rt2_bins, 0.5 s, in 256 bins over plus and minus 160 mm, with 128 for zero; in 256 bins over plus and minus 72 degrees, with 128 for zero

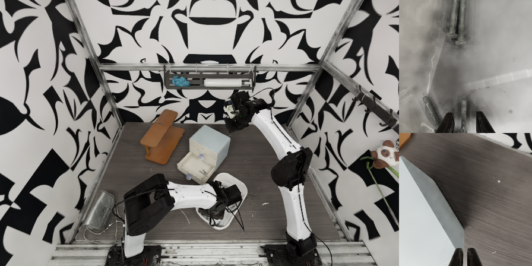R 499 -101 212, 44 17 -88, 37 -93 1, 3. L 165 7 22, 20 3 -98, -28 -96 -9, 19. Camera -120 75 820, 69 -2 -72, -1 -100 2

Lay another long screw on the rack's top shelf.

0 128 128 128 128 128 128 246 128 127 128 128 128 128 255
